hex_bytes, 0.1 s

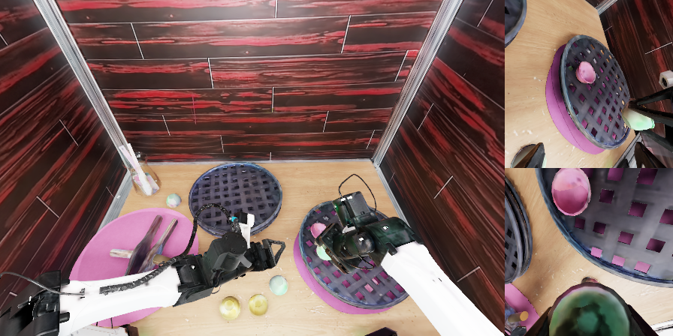R 185 626 296, -22 92 32, 64 39 -66, 59. L 36 616 302, 73 43 53, 62 -74 -26, 75. Camera 796, -2 71 70, 100 3 0

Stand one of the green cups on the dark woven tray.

86A93C83C72F9A07866627617C88669A568D85C302
